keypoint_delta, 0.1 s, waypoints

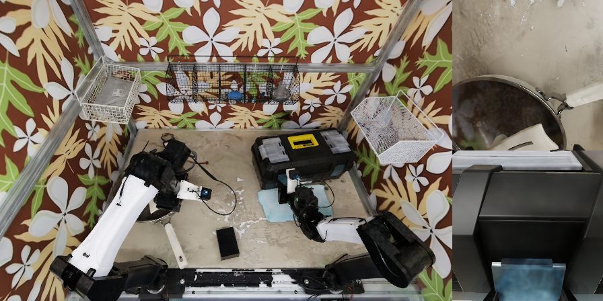R 241 775 460, -17 32 93, 98 0 18, 43. L -152 633 322, 3 98 22, -15 22 -96, 70. Camera 887, 0 78 63, 100 0 0

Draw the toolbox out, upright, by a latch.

R425502472569502512485502492 L501500500497502495499500504
